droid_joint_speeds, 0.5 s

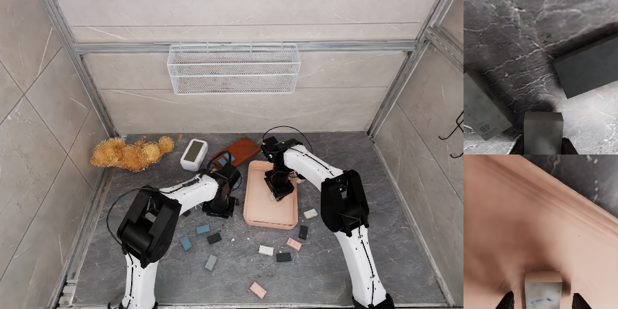R joints 25 137 116 -69 0 93, 418 -109 24, -2 0 -100, -93 -37 2, 43. L joints -32 115 79 -46 -3 -21, 341 96 22, 13 -3 -99, -19 -98 0, 24. Camera -122 55 885, 65 0 -76, -1 -100 -1

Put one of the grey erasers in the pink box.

[-0.11, -0.44, -0.39, -0.01, 0.14, -0.54, 0.52, -0.14, 0.08, 0.50, -0.45, -0.02, -0.17, 0.89]
